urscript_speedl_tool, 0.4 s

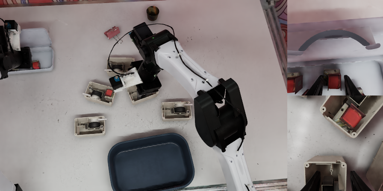R -1 843 365, -31 94 -14, -39 1 92, 49. L -388 848 488, -1 80 60, 100 0 2, 33. Camera 878, 2 93 38, 100 -2 0

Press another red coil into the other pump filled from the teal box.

speedl(in_tool([0.004, 0.001, -0.002, 0.00, 0.00, 0.00]), a=5) # right
rq_move(118) # right
speedl(in_tool([0.001, 0.001, 0.001, 0.00, 0.00, 0.00]), a=5) # left
rq_move(217) # left
